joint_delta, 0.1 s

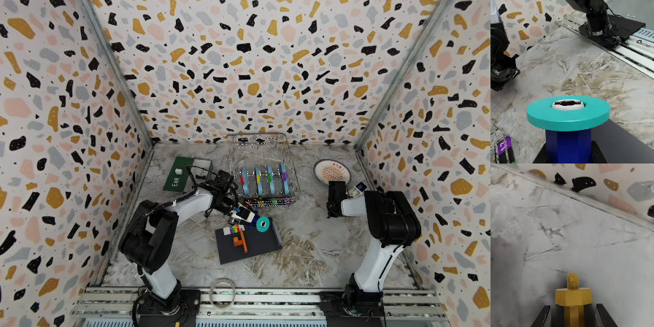R joints 0 113 46 13 45 42, 390 -425 17, 43 -71 -56, -85 -52 0, 34. L joints -27 99 60 -33 68 93, 226 19 154, -30 -88 -36, -82 43 -37, 28. Camera -110 67 870, 64 -1 -77, 1 -100 2

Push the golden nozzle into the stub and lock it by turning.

R499500496504493498496 L506512512442542516488
